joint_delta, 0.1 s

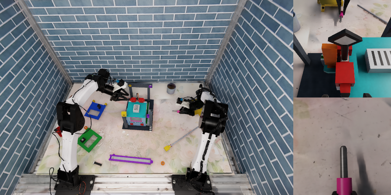R joints -15 127 95 -60 -39 -96, 423 -313 41, 13 62 -78, 98 -19 2, 14. L joints -13 133 125 -67 59 73, 447 54 182, -7 -86 -50, -100 7 1, 38. Camera -120 -86 875, 63 1 -78, 0 -100 -2

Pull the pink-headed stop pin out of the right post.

R502511475529518503486 L500500500500500500501
